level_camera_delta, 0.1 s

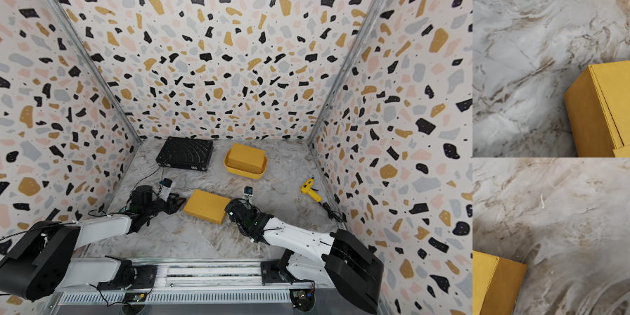R 29 715 300, -15 73 66, 97 24 -4, 52. L -256 731 354, 57 56 61, 81 -27 -52, 52. Camera 791, 1 77 64, 100 -2 0

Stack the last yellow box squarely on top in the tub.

R507503499502500496501 L493485514511497502499
